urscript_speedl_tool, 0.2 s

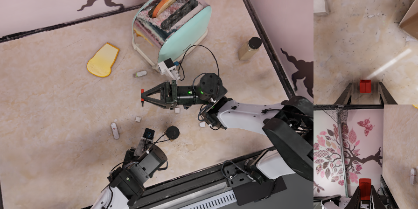R -25 575 155, -100 1 -3, 1 100 -2, 16. L -37 736 -14, 9 94 33, 95 2 -30, 37. Camera 750, 1 97 22, 100 -1 0

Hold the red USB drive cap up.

speedl(in_tool([0.000, 0.000, 0.000, 0.00, 0.00, 0.00]), a=5) # right
rq_move(255) # right
speedl(in_tool([0.000, 0.005, -0.001, 0.00, 0.00, 0.00]), a=5) # left
rq_move(148) # left
